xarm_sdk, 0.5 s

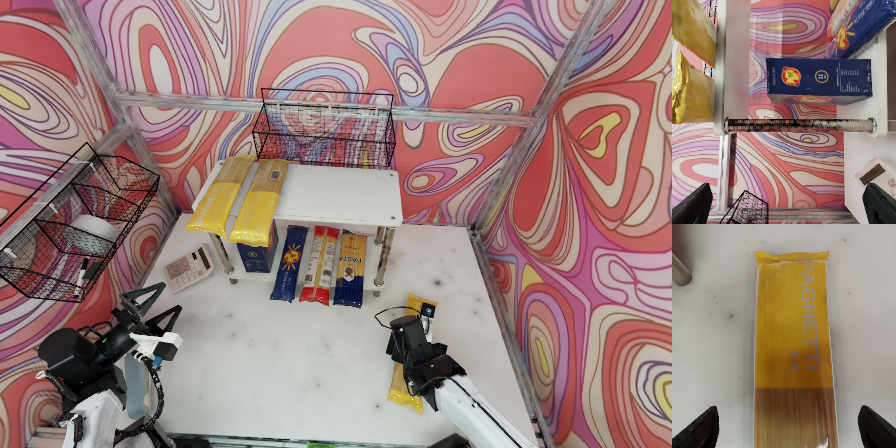R 257 -267 81, 61 -20 -77, -31 -95 0, 86. L 263 318 229, 86 -51 -1, -1 -1 -100, 94. Camera -61 -64 861, 68 2 -74, 5 -100 2
right.set_servo_cartesian([257.3, -267.1, 81.3, -179.9, -39.9, -17.8])
right.set_gripper_position(782)
left.set_servo_cartesian([262.9, 318.1, 229.4, -90.5, -0.7, -120.5])
left.set_gripper_position(848)

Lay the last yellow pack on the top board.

right.set_servo_cartesian([249.3, -271.2, 63.6, -180.2, -39.0, -17.0])
right.set_gripper_position(780)
left.set_servo_cartesian([263.0, 318.1, 229.4, -90.5, -0.7, -120.5])
left.set_gripper_position(850)
